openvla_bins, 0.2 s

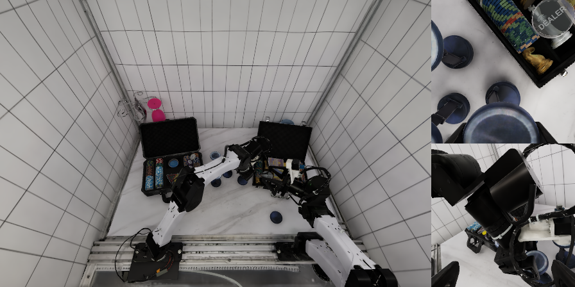R 225 129 738, -83 -42 37, 54 -39 75, 92. L 149 150 894, 22 43 88, 66 60 -46, 61. Camera 892, 0 -64 -77

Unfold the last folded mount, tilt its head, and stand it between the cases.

128 128 128 128 128 128 254 128 128 128 128 128 127 54
